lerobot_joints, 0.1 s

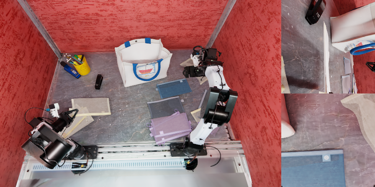R joints -14 103 82 -42 -18 -18, 439 -366 148, 49 17 -85, 17 -98 -10, 91. L joints 54 70 20 -36 74 14, 215 327 111, 78 -55 -29, 5 -42 91, 2. Camera -115 -40 934, 47 -1 -88, -3 -100 -1
{"right_j1.pos": -14.3, "right_j2.pos": 103.2, "right_j3.pos": 82.3, "right_j4.pos": -41.6, "right_j5.pos": -18.3, "right_j6.pos": -17.7, "right_grip.pos": 96, "left_j1.pos": 54.1, "left_j2.pos": 69.7, "left_j3.pos": 20.5, "left_j4.pos": -35.7, "left_j5.pos": 73.8, "left_j6.pos": 14.0, "left_grip.pos": 2}

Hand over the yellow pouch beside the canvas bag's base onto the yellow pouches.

{"right_j1.pos": -15.5, "right_j2.pos": 104.3, "right_j3.pos": 81.3, "right_j4.pos": -46.5, "right_j5.pos": -14.6, "right_j6.pos": -17.8, "right_grip.pos": 97, "left_j1.pos": 75.7, "left_j2.pos": 79.6, "left_j3.pos": 25.0, "left_j4.pos": -64.7, "left_j5.pos": 73.3, "left_j6.pos": 46.5, "left_grip.pos": 0}
